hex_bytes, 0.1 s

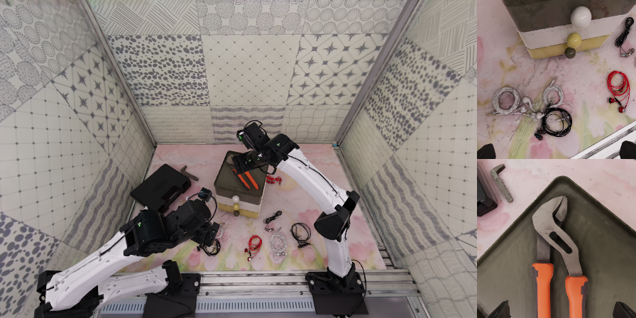R 21 595 467, -31 83 46, 89 9 45, 77. L -116 620 245, 25 82 51, 90 0 -44, 93. Camera 878, 0 77 64, 100 0 0

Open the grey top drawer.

7FE8058027FD8088022A5800800800800800800000
